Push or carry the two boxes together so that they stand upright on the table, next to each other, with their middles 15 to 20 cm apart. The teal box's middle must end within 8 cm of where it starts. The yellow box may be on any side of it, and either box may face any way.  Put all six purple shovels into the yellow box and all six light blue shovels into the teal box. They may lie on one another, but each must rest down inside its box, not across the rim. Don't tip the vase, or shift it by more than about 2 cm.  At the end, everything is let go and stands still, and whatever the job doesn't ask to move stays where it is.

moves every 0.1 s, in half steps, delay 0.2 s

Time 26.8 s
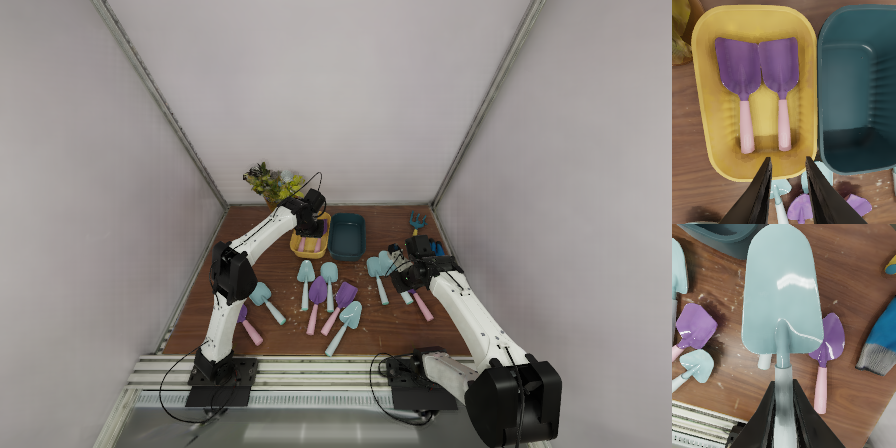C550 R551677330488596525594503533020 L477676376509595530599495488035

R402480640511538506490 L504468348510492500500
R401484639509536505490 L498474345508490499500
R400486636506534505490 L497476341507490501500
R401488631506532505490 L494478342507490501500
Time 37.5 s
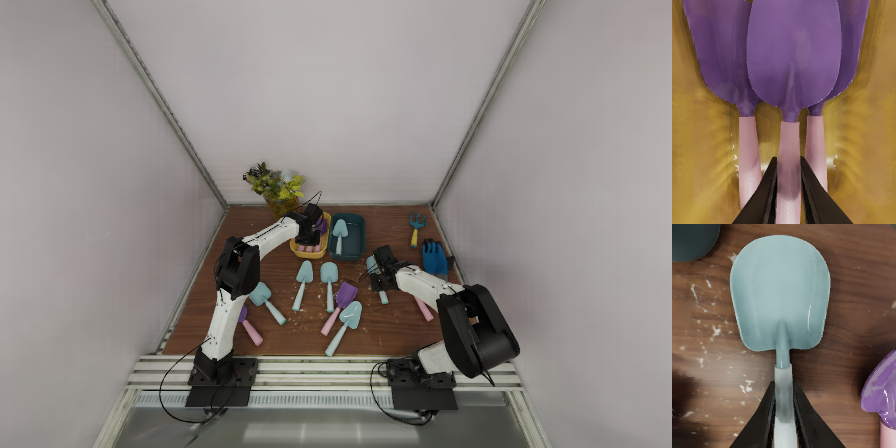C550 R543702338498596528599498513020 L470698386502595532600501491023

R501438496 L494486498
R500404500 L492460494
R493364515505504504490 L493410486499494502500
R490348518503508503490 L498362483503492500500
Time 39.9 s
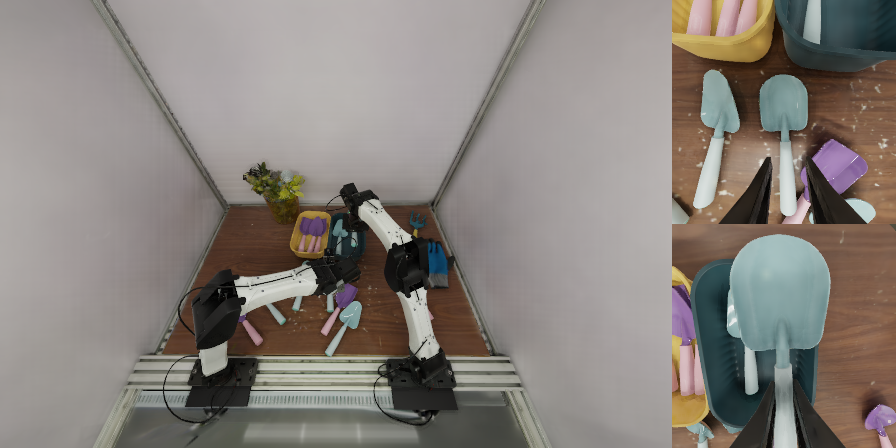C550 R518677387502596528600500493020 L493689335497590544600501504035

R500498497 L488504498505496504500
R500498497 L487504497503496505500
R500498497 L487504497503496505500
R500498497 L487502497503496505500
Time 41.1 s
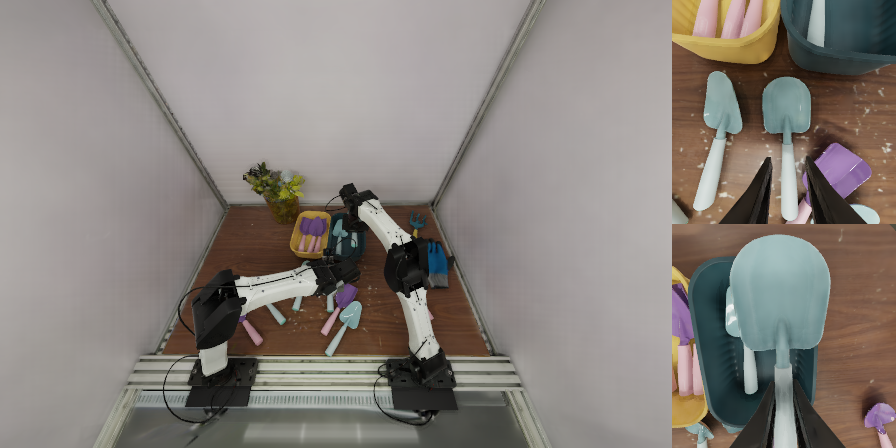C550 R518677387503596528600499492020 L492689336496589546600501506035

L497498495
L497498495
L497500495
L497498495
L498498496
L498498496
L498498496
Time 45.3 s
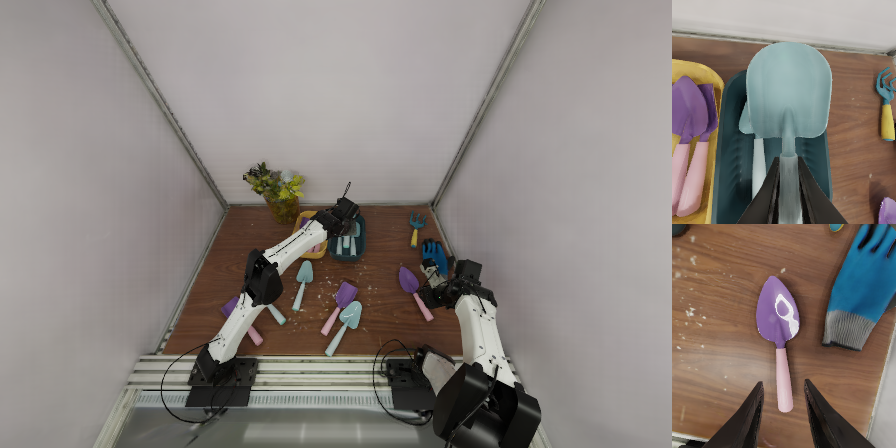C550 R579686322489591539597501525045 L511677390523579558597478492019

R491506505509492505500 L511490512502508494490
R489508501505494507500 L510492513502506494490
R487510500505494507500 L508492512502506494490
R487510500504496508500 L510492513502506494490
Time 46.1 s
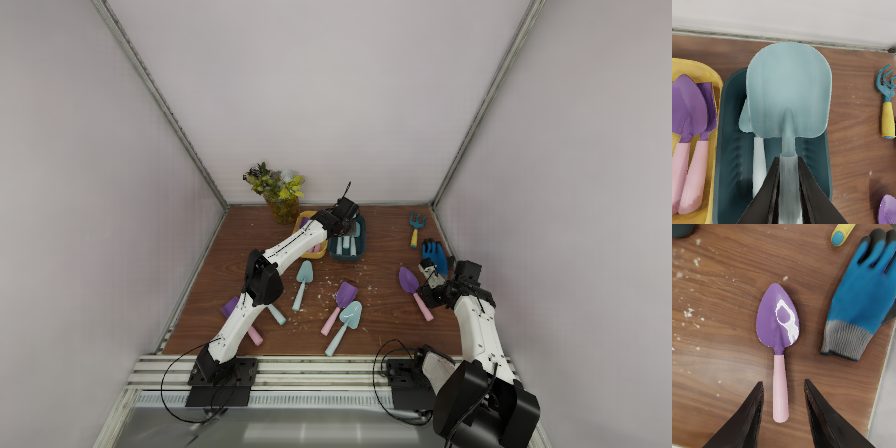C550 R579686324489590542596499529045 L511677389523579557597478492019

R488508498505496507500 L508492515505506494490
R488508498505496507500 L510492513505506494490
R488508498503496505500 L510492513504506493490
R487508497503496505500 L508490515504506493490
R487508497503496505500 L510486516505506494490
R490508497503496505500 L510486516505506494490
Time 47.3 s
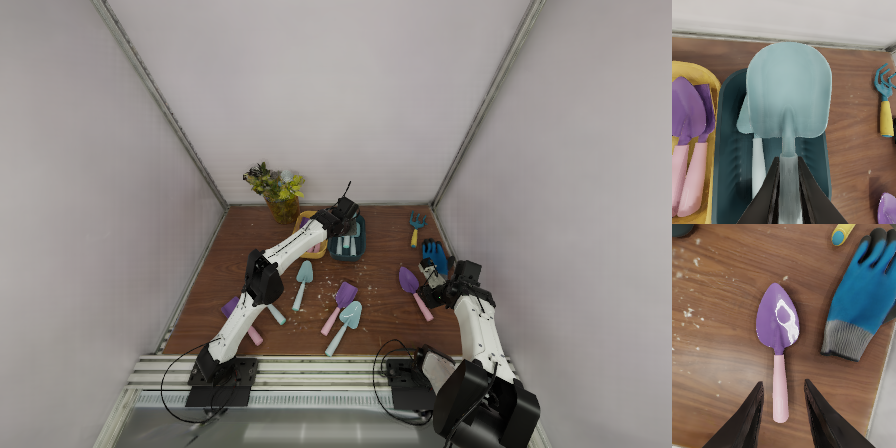C550 R579686324488590542596499529045 L511676390524579557597478490019

R488508498503496505500 L508494509504502495490
R487508497503496505500 L508494509
R488508498503496505500 L508494509
R490532500503496505500 L510512516504500498490
R489556501503498505500 L511532525505500504490
R489578501502498507500 L510560526506498508490
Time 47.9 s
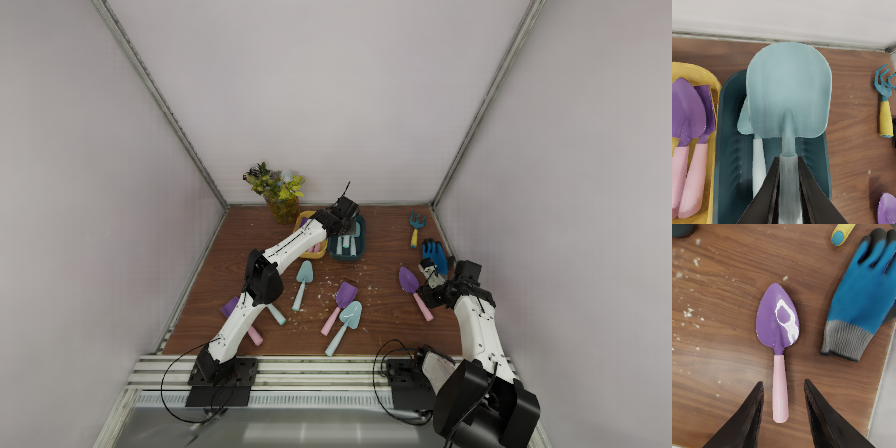C550 R579686324489590542596499529045 L511676390524579556597477490019

R490582502503498505500 L505582522506496515490
R492562509507498504500 L500582513505496512490
R494544513512498502500 L502574510506498508490
R496522515512498502460 L504554508506498502490
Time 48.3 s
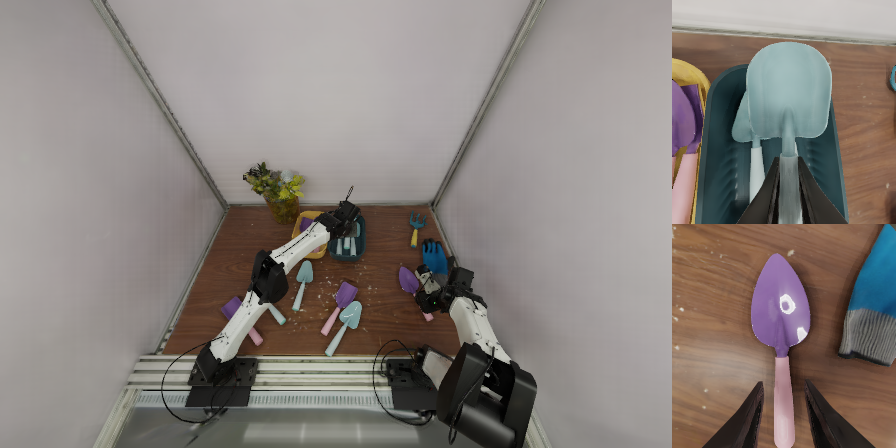C550 R578698322487591539596502528045 L512685393521579557598481491019

R494514511510498503460 L508530509508500499490
R491508505507498504474 L513506513511500496518
R487510500505498504482 L509504508508500496518
R487492497503498505482 L508498506507500498516
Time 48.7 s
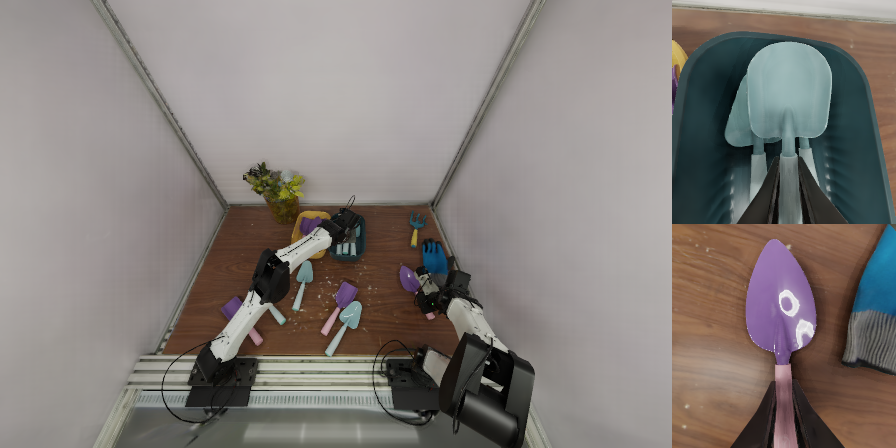C550 R579701324488590542596499528019 L511695393518580557598485492019

R488472495502498507482 L506498502
R488432495502498507490 L504466495
R490394500505498507490 L500438490
R472364505505502509490 L489390470502496501500
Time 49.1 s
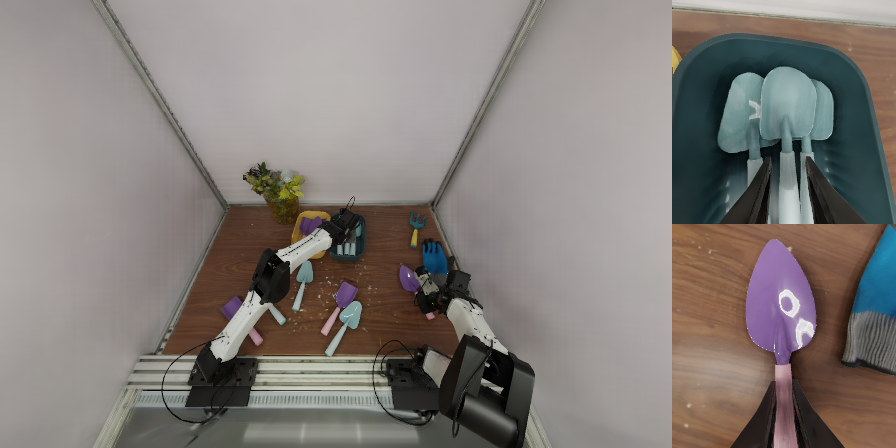C550 R579699324488590542596499529019 L511695394518579558598484491035

R453358503502504517490 L479340457502490501500
R402402518495508522490 L447334423501478498500
R367450535494512523490 L415344393500468497500
R344494550491516524490 L381392368496460499500
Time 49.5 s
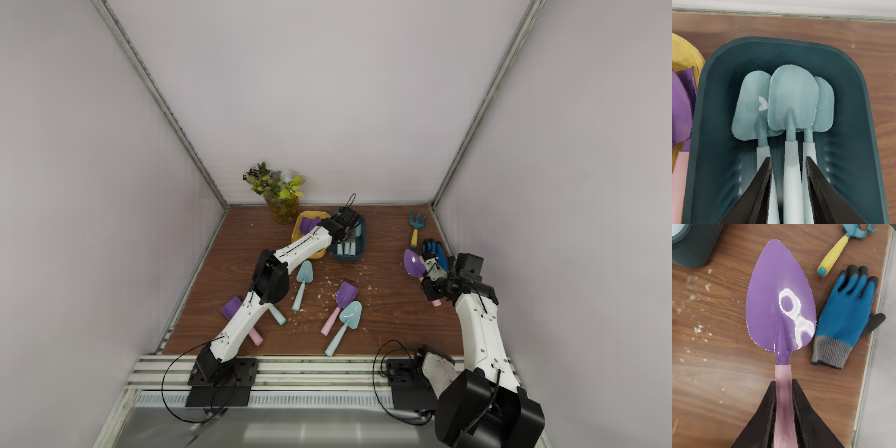C550 R577676330489586549596496528019 L509689391514581556599487494035

R358506564495526522490 L376432371498454499500
R371498590504534517490 L375470375497452500500
R372486607513536516490 L377484379497452500500
R367480616517534517490 L377482379498452499505
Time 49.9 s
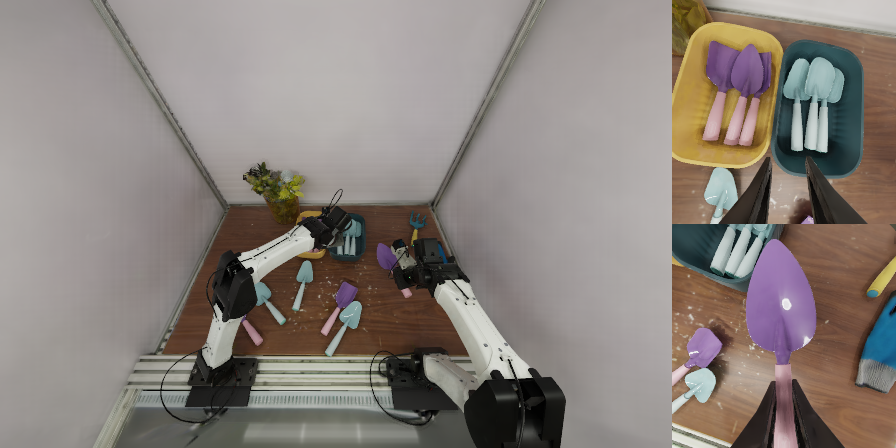C550 R551675335481589541595506531019 L491673371503584554599490510035

R365478616519532518490 L372472376498452499505
R362480614520530519490 L367470372498452499500
R358480611517528520490 L365476368499452502500
R357482610517526520490 L361484364496450505500
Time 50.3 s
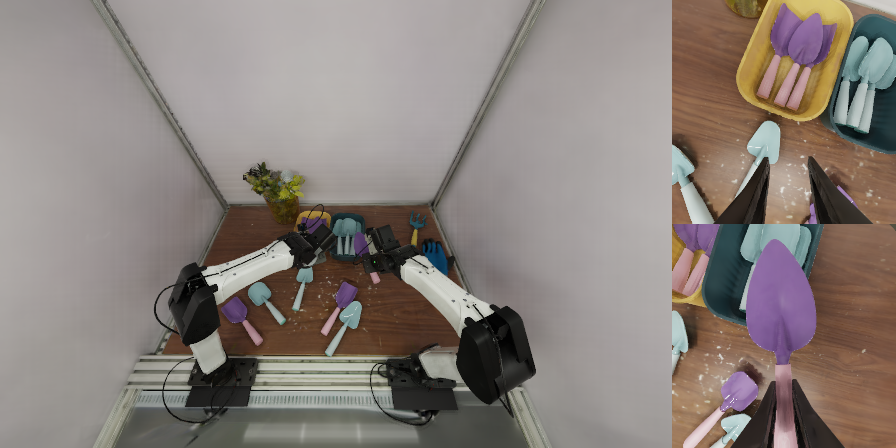C550 R527675350482588544597509523019 L473673351490586550595493531040

R355482609516526518490 L359492363492450506500
R358486603516524518490 L358510364491450508500
R357488600513522519490 L357526366490452510500
R360490597512520517490 L389564395491456511505
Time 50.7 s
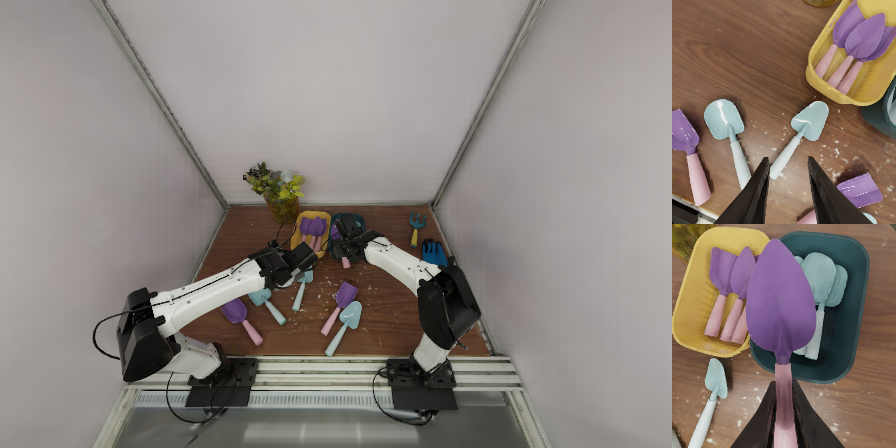C550 R506675363481585550598513516019 L456671334481587545587494548040

R362494594508520515490 L422592428491458511505
R378500581505518509490 L457592461494466508500
R394508568502516507490 L477578481498474506500
R429514545497514503490 L491544492503482500500
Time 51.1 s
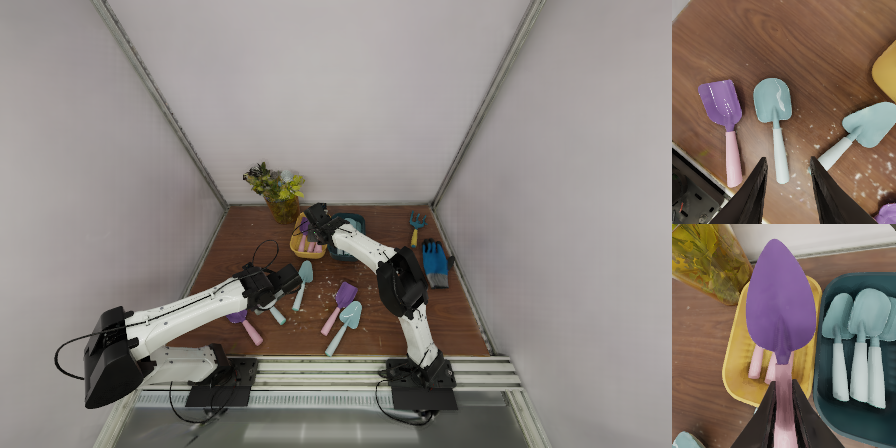C550 R477673382477578558597522509019 L439680317468588534574501567044

R453520531497512500490 L494522495503488500500
R485522511495510496490 L491508492502492501500
R503520503494506495490 L488506490
R511520496494504495490 L486506486
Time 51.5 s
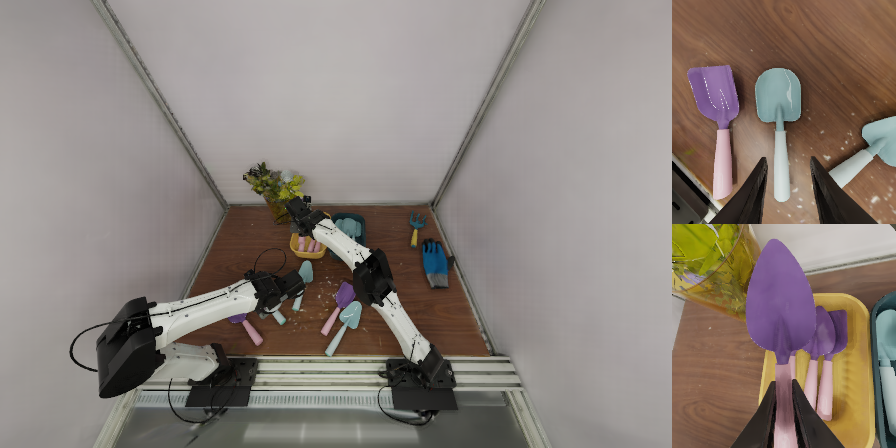C550 R463672391476576561596527505019 L439687317466588532569501572044

R507514501 L485504487
R503512505 L485504487
R501510506 L483504486
R501510506 L485504487
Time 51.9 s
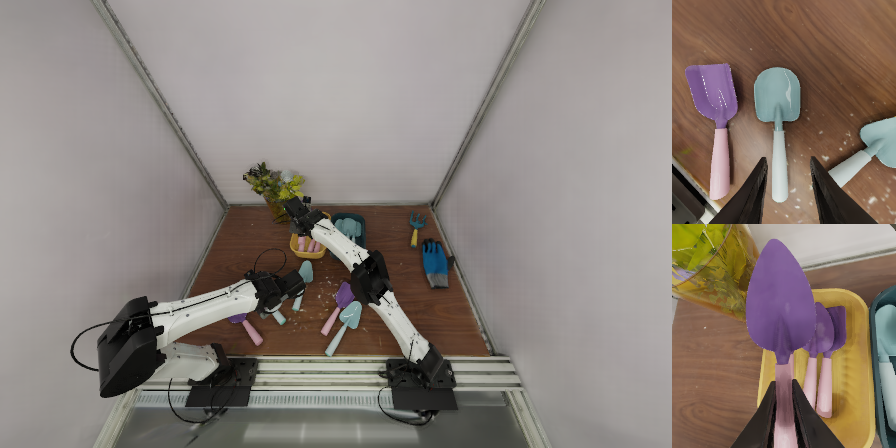C550 R463674390478578559597525502019 L439688317466588532568499573044

R501512506 L485504487
R501514506 L485504487
R501514506 L483504486
R501514506 L485504487
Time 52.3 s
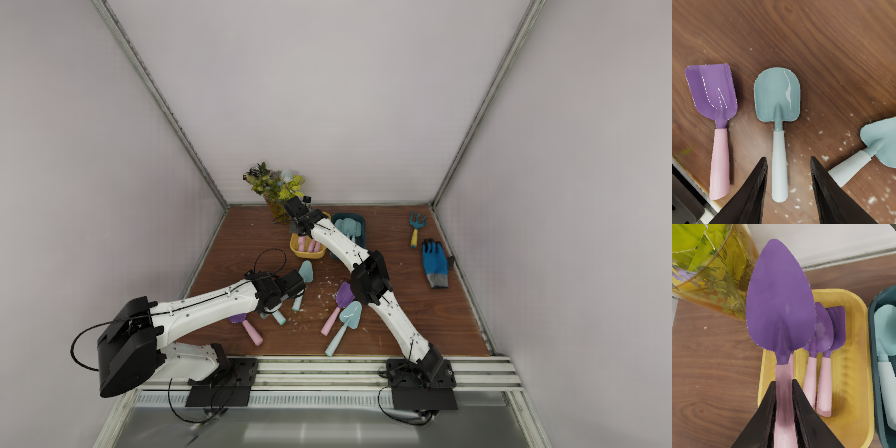C550 R463673390478578559597525502019 L439688317466588532568499573044

R501514506 L485504487
R501514506 L485504487
R501514506 L483504486496500505500
R501514506 L483504486496500505500
R501514506 L485502487
R501512506 L489500491
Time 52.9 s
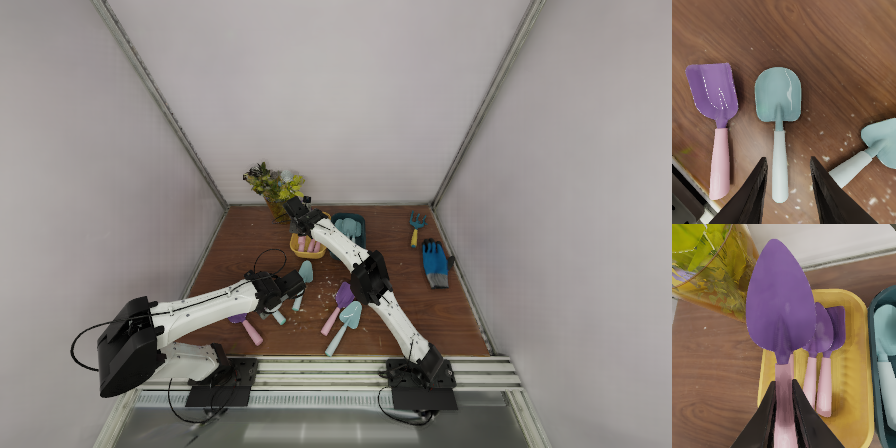C550 R463673390479578559597525502019 L438688317466588532568500574045

R501512506 L489498491
R501512506 L489498491
R501512506 L490498490
R501512506 L490498490
R501512506 L489498491
R501512506 L489498491
R501512506 L489498491
R501510506 L490498490
R502508504 L490498490
R502506504 L489498491
R500502503 L489498491
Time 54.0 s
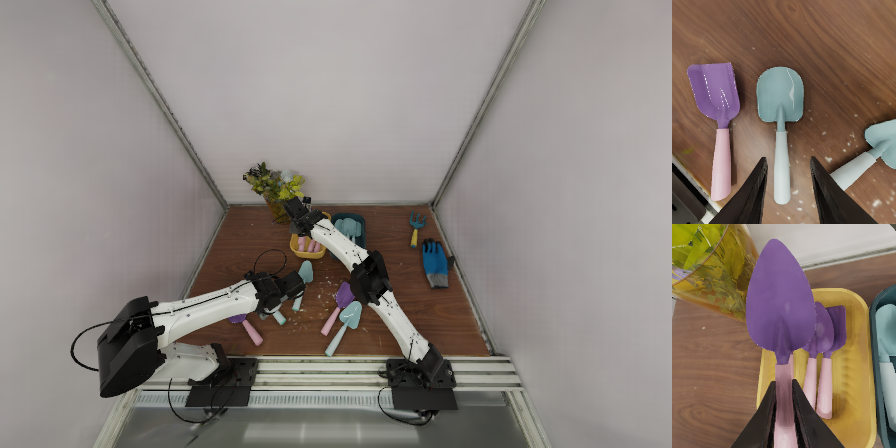C550 R463674390479578559597525502019 L438688316465588531568500574045

L489498491
L490498490
L489498491
R500496503 L489498491
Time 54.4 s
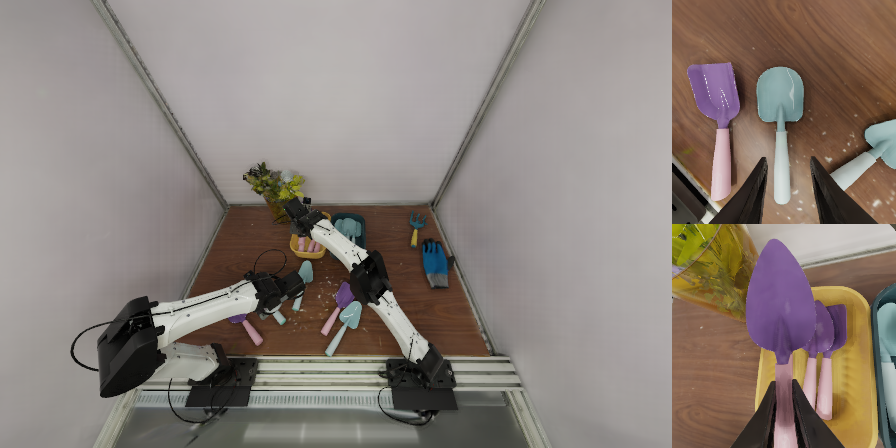C550 R463675390479578559597524502019 L438688316465588531568500574045

R500496503 L489498491
R498512509 L490498490
R495530512502502501490 L490498490
R494556513 L491498492
R497578510501504498490 L491498492
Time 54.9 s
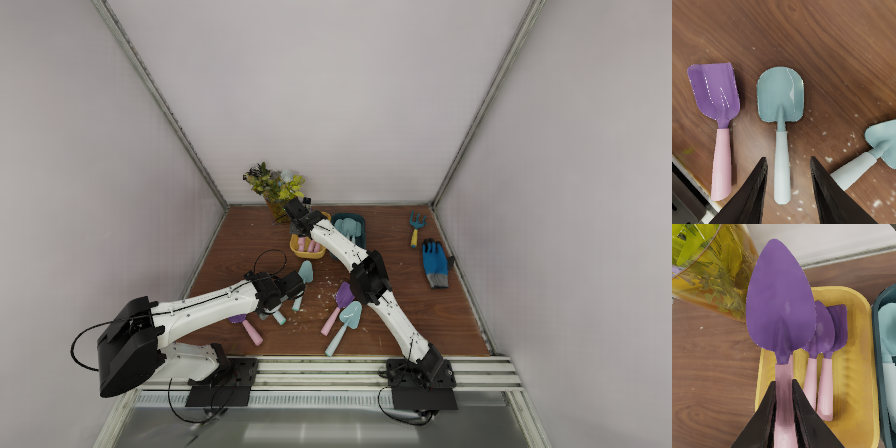C550 R462676391479578559597525502019 L438688316465588531568500574045

R498576509 L489522491
R497560510 L489548491
R493532512505502504490 L492570494
R493516512506502505490 L500578500
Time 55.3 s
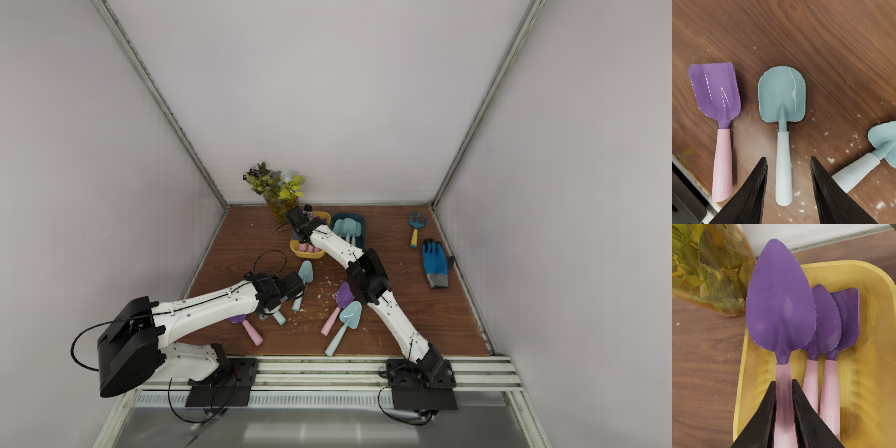C550 R463688391482579558597522500019 L437690316465588531568501574045

R495506509505502504518 L508564506
R498504506503500503518 L511548509504502495500
R499500502502500501516 L512526510505502494460
L509514508504502495460
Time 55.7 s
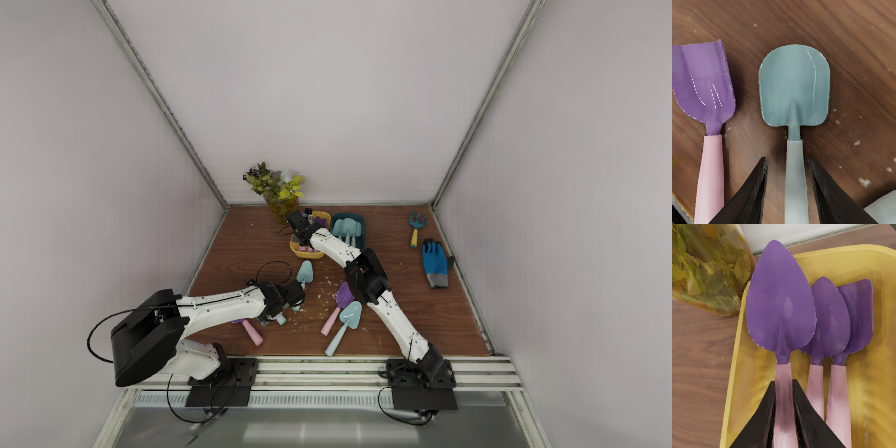C550 R462692392481578560597524500027 L435701314462588529567505574045

R504476493 L505508504501502498475
R507448485 L502508501501502498481
R525404466497500497500 L501490498500502500481
R542358449496500499500 L501472498500502500481
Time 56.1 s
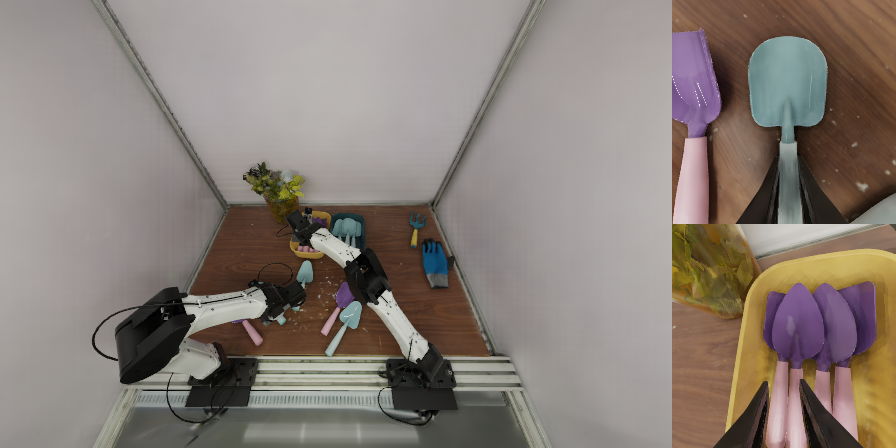C550 R462691392481577560597524500035 L437703315464588531568502574019

R584356427494498498500 L500434500
R619372409493498496500 L502396501501504498490
R647422398488496493500 L513358513504514495490
R649460408488494493500 L513344516503526497490
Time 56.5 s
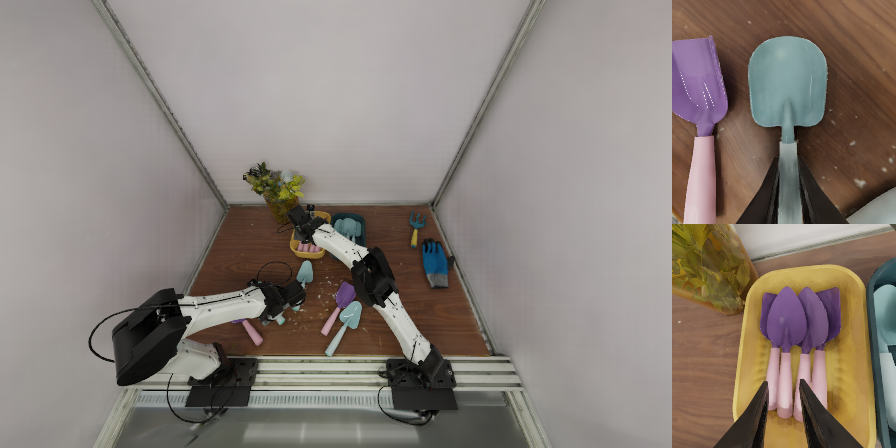C550 R467683388483580558598521499035 L436701315464588530568503574019

R648484415486494491505 L538380545500536503490
R644488414488492493505 L562420572501542506490
R637480413488490495505 L587466598499544507490
R637474411490488497500 L599492616502544507490
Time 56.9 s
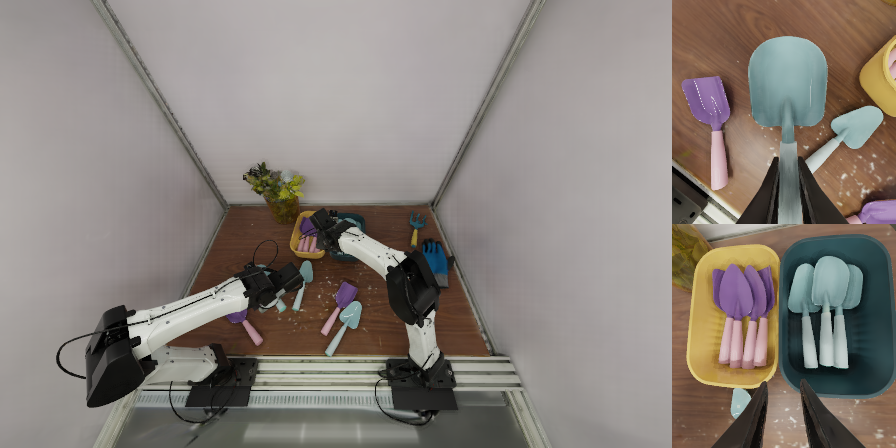C550 R495677369491586549599513496038 L444677322474588540575492566019

R637476411488488495500 L613496627506546499490
R639484405486488491500 L623492633511546493490
R640494397482486490500 L628486637512546489490
R642502392481486489500 L631486640513546487490
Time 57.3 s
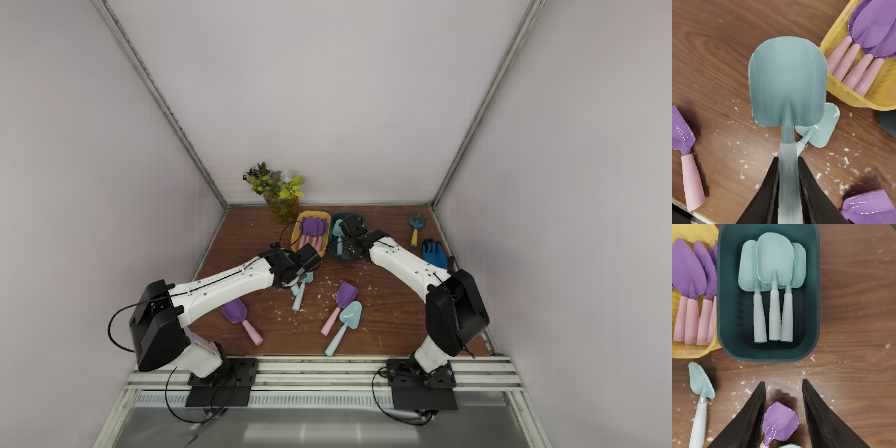C550 R519675357494589545599509495041 L458677338478588542587497550019

R630504397481486489505 L630488641512546489490
R614504403482484490505 L628490640513546490490
R582504420482482493500 L628490637513548490490
R560506430484484494500 L628490634513548490490
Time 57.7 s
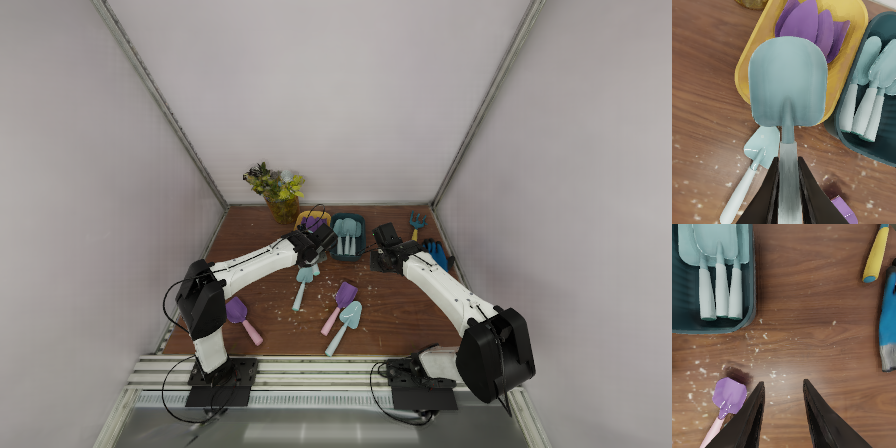C550 R543675344500592539600503494044 L477677358491587549595492531019

R526504449486484499500 L617488623510544490490
R508504460489486501500 L604488610509540492490
R497502469492488504500 L573492578507532495490
R496500473495492503500 L551498555504526498490
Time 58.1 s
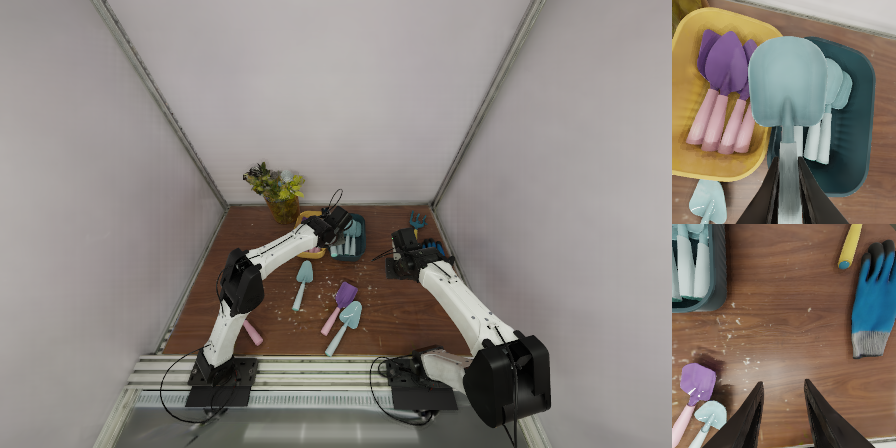C550 R553675338503594535600498497045 L497677379506584554598486511019

R498500475495494503500 L525502526500518500490
R498498475495494503500 L513500516500512500490
R498498475495494503500 L504500508500508500490
R498498477495496503500 L504496511
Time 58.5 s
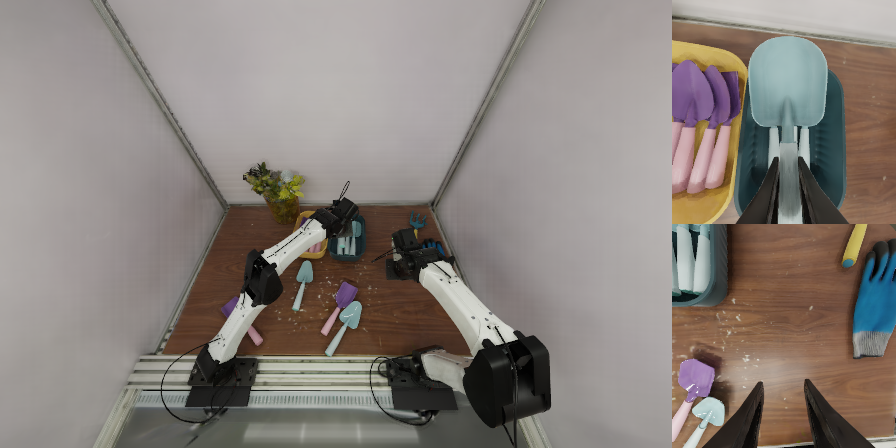C550 R553675337502594534600498499045 L505677387513583555599484501019

R498498477496496505500 L507494514
R498498477496496505500 L506492515503504497490
R498498477496496505500 L506492515504504495490
R498498477496496505500 L507492516504502495490
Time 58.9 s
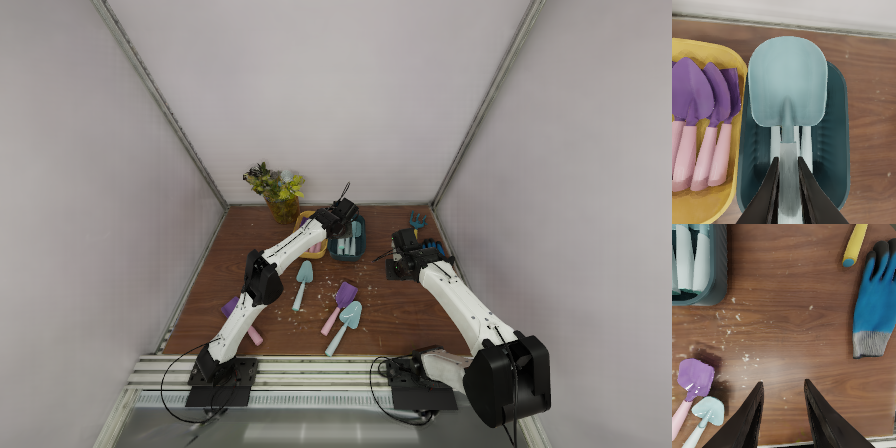C550 R553675337502594534600498499045 L505678386512584553599486499019

R498498477496496505500 L506496515
R498498480 L506496515
R499500486 L506496515504502495490
R499502492 L506496515504502495490
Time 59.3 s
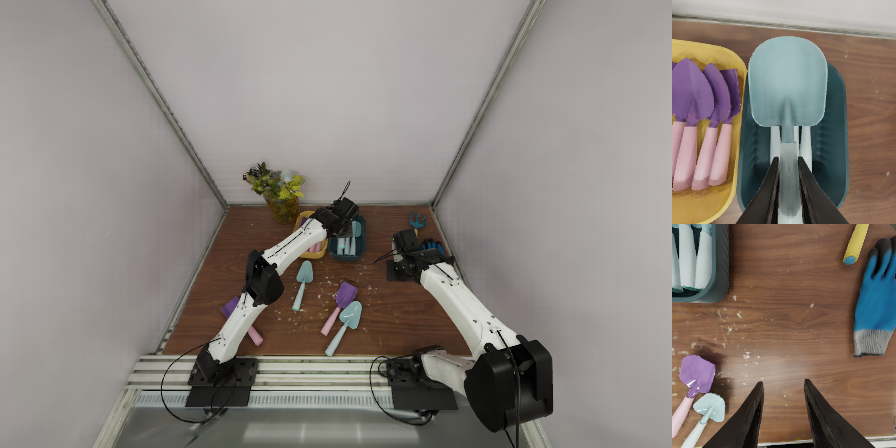C550 R553675336501594534600499500045 L505678386512584553599486499019

R500502497 L506496515504502495490
L506496515504502495490
L506496515504502495490
L506496515504502495490
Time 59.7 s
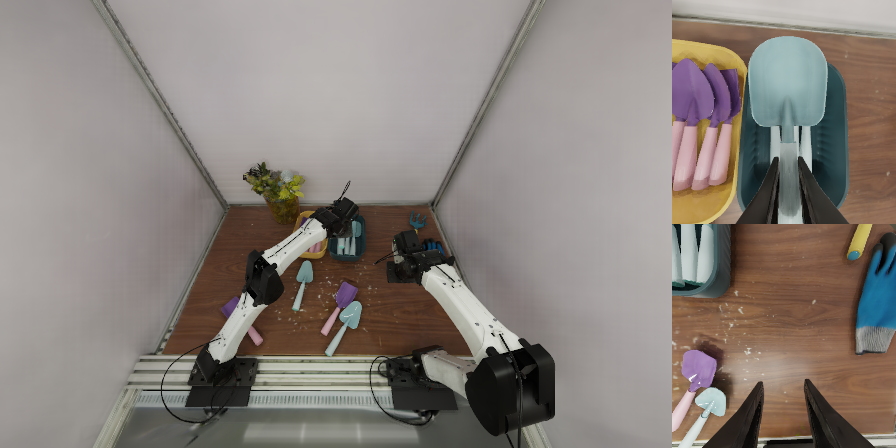C550 R553675334499595532600500501045 L505678386512584553599486499019

L506496515504502495490
L507496514504502495490
L508494509
L508494506
L508492506
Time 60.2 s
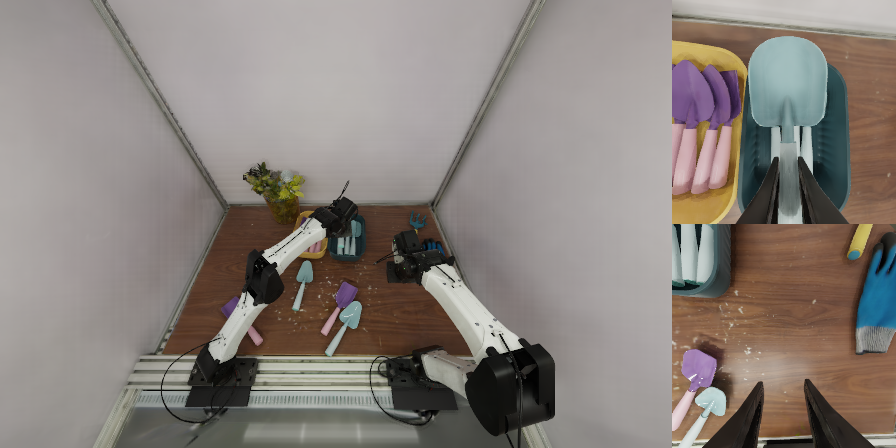C550 R553675334499595532600500501045 L504678387513584553599486499019

L508494506
L506494505
L506494505
L506494505
L510510513
L512526520504500498490
L513550521504498498490
L511566522
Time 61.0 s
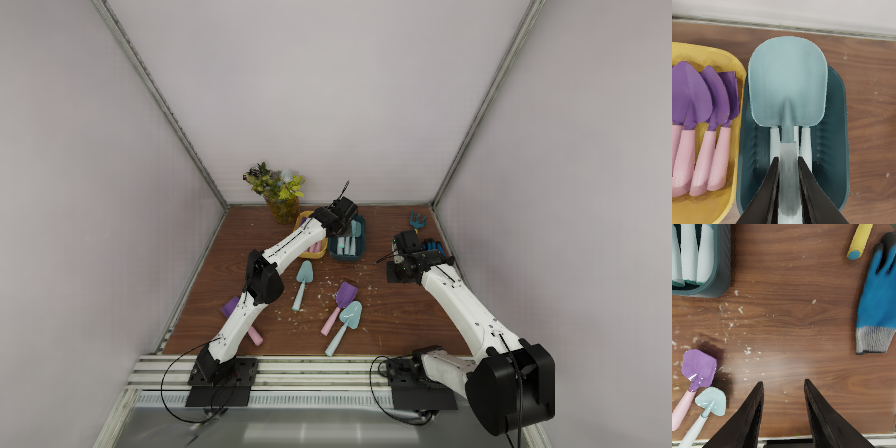C550 R553675334499595532600500501045 L505678388514584553599485498019

L507566516
L505564512
L504550511505498497490
L505534509505498497490
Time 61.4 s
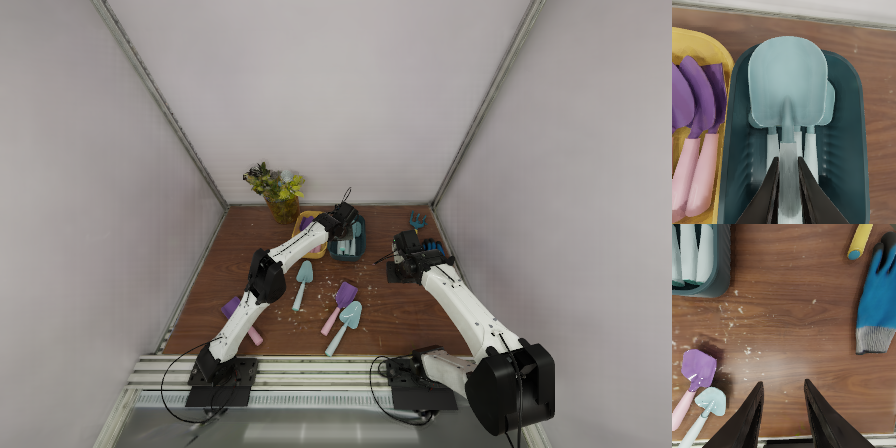C550 R553675334499595532600500501045 L506688389513584553599485498019

L507512511507498495517
L505496512508498494517
L504496508505498497515
hold
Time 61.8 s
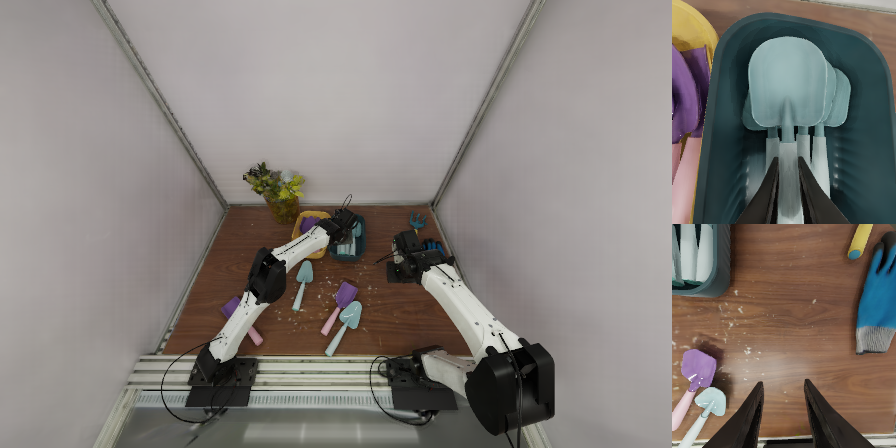C550 R553675334499595532600500501045 L506694389513584553599486498020

L497468497
L495442493
L488396477
L481354461503500500500
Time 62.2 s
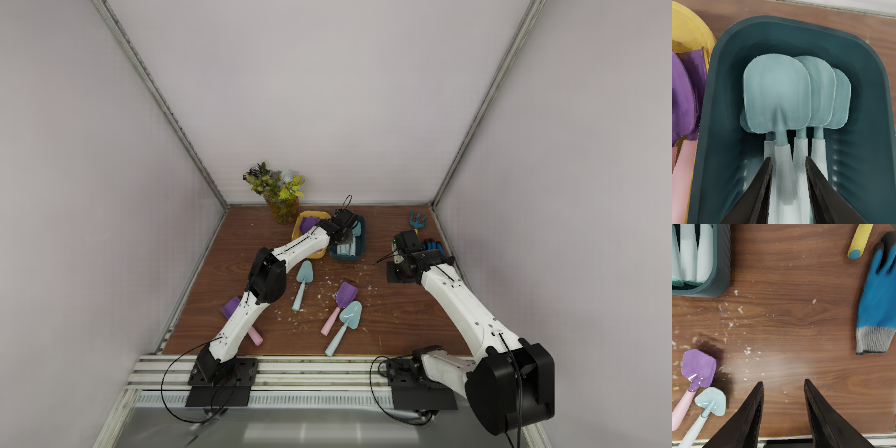C550 R553675334499595532600500501045 L506694390514583553599485498035

L453354422502502504500
L430358393502504504500
L408394367502506507500
L408428364503508505500
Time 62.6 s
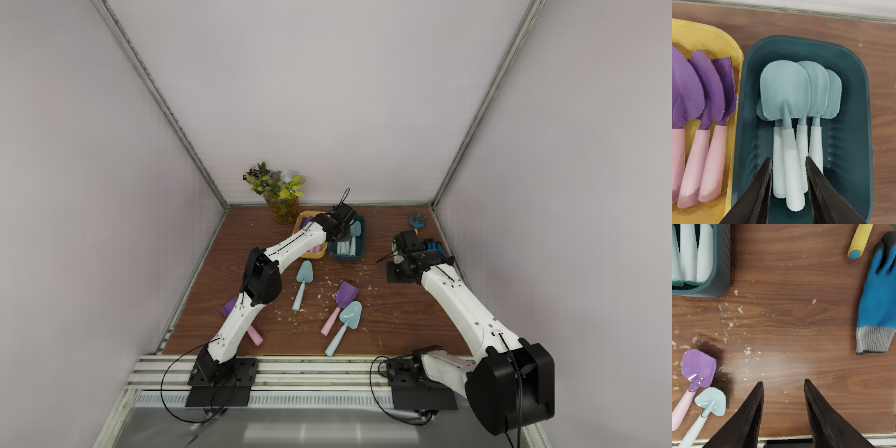C550 R553675334499595532600500501045 L503686387512585551599487499035

L415460367505510507506
L417474374505510507506
L417472377506510505505
L413468376507510504500
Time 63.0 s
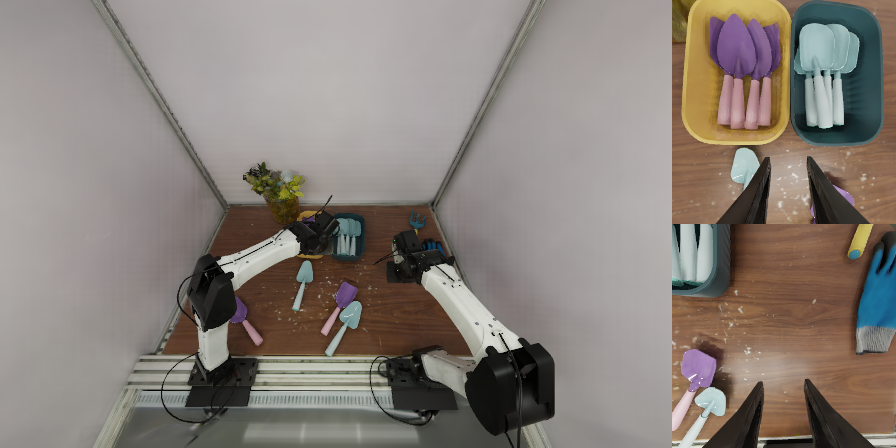C550 R553675334499595532600500501045 L484675361508588546600493496039

L416488381507510504500
L418514385505510507500
L446554421504508508500
L467582455504508508500
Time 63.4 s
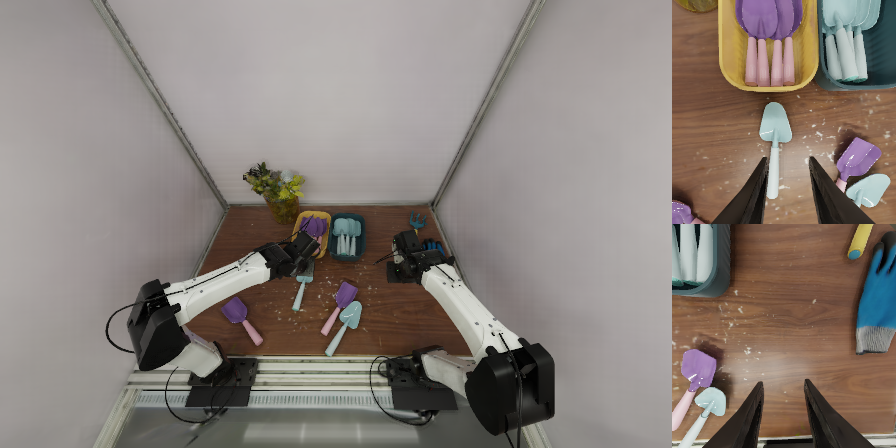C550 R553675334499595532600500501045 L469674341507589545600496491042

L492576485505506504500
L503560500507506501500
L509528508508504499500
L508510506508504499500
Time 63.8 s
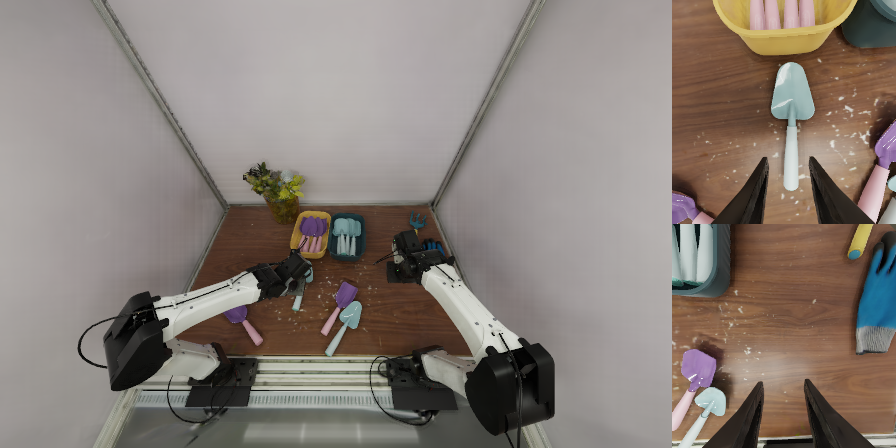C550 R553675334499595532600500501045 L462685331504591542599501488042

L504500501506502499500
hold
L497502495
L497502495
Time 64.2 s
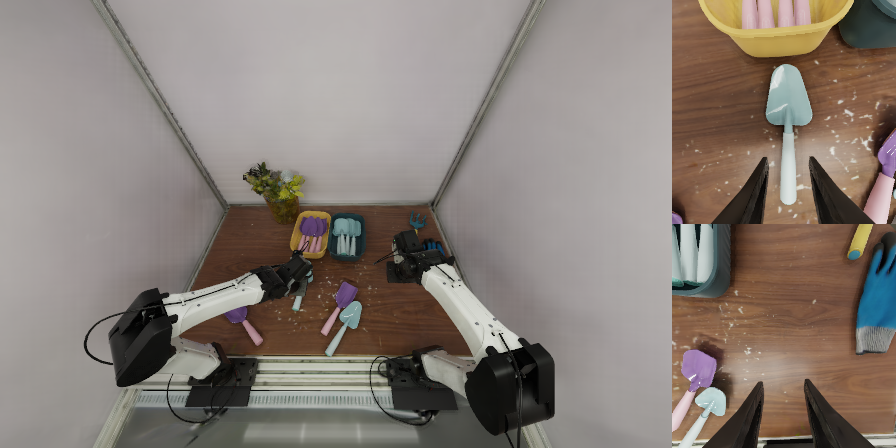C550 R553675334499595532600500501045 L464688333506590544599500486042

L497502495
L497504495
L497504495
L497502495
L495504493
L495504493
L495504493
L495504493
L495504493
L495502493
L498500496
hold
L500496500
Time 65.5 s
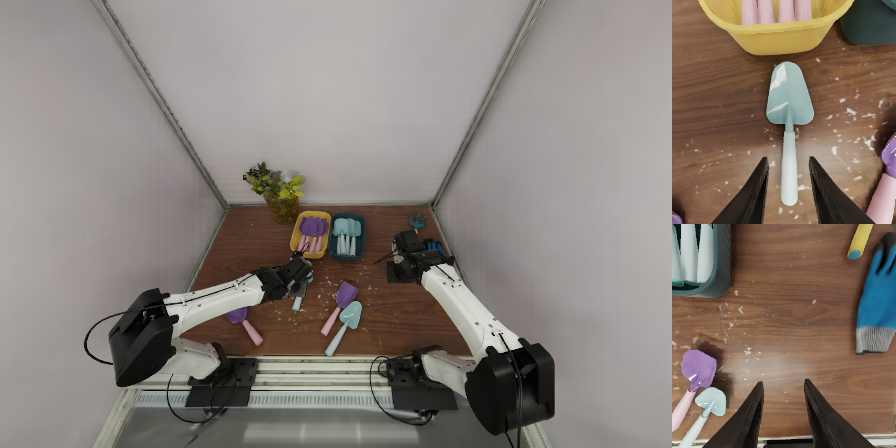C550 R553675334499595532600500501045 L464689332505590544599501486042

L500496500
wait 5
R485504487500504500500 L504520501501502498500
R469508474500510500500 L509544502
R441516449498522499500 L509566502
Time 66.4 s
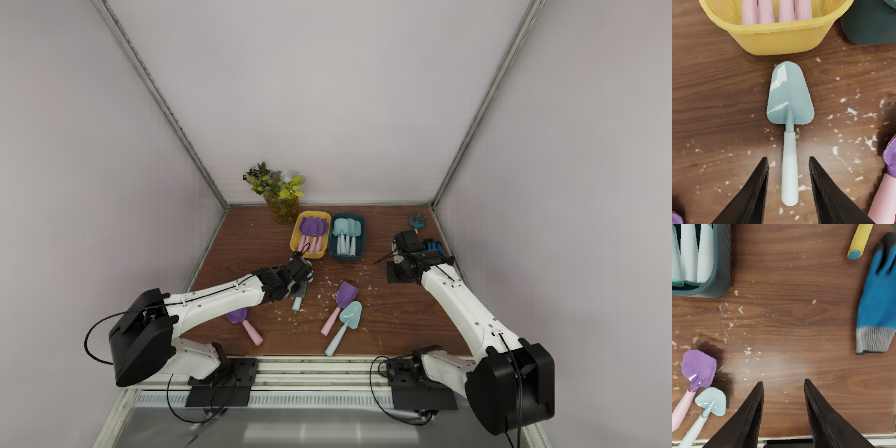C550 R553675334499595532600500501045 L463689332505589545599501486042

R420526424497532500500 L511578506
R411536400496544499500 L509568508
R415542393494556498500 L510550510
R419542391495566496500 L511526512504502495460
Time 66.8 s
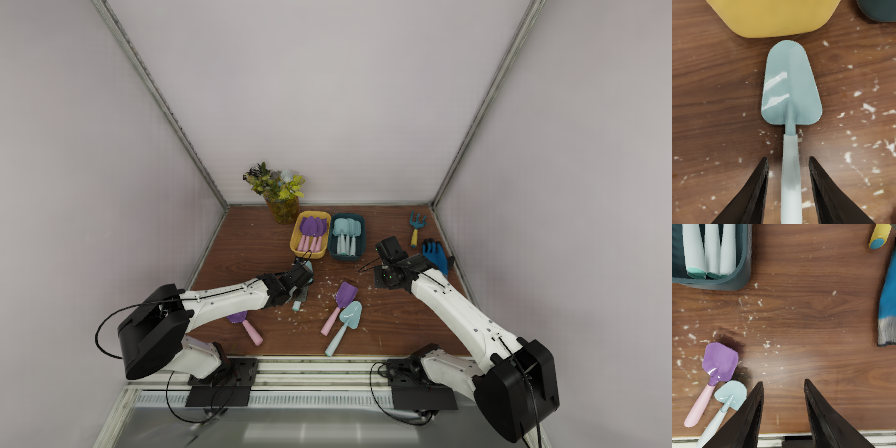C550 R542675330499594533600502500045 L463697331505590544599502485042

R423546395495570493500 L510514510503502497460
R425542399498572493500 L506510505501500498478
R422528409502572494500 L503512503500500500481
R432520423505566497500 L502494501499500502481
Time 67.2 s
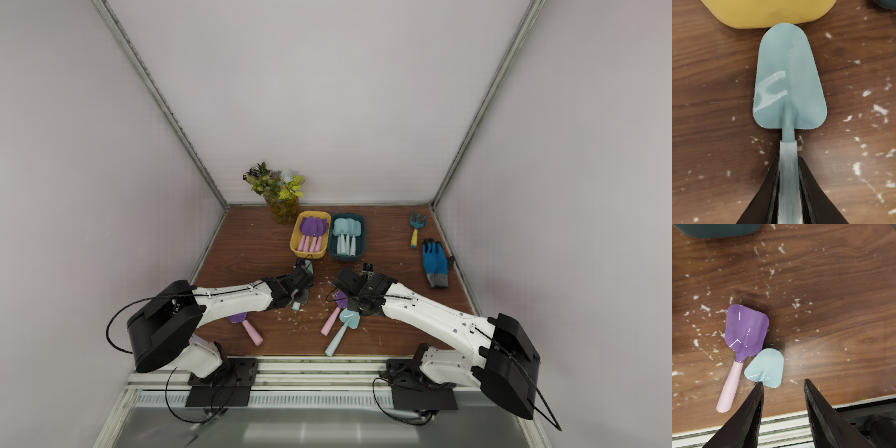C550 R520683310505596527598500480045 L464702332507589546599501484019

R444518433505560497500 L500476500497500503481
R472514449505550494500 L500436500
R488510461505540491500 L503394503498500499490
R508506475503528490500 L516352518505500491490
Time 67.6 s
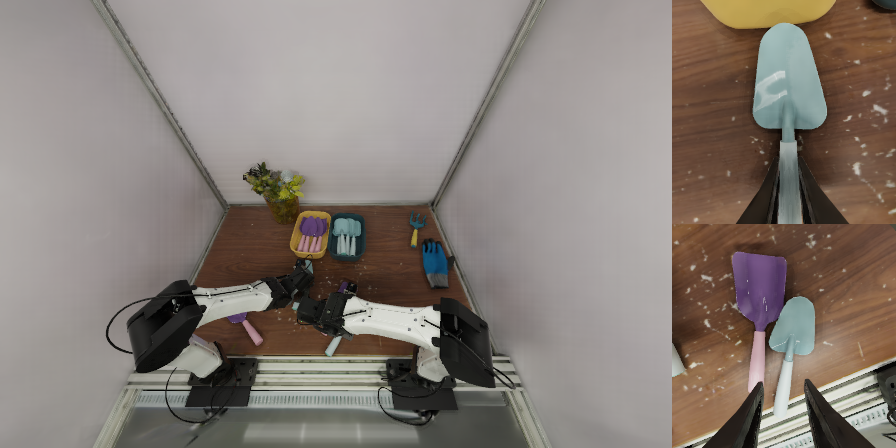C550 R503687298510596525590502457045 L464702332506589545599501484019

R520502485502518488500 L524336525505500488490
R529502490502510488500 L551382555502500488490
R530500491500504487500 L577432579499500489490
R529502493500502487500 L596486603495500491490
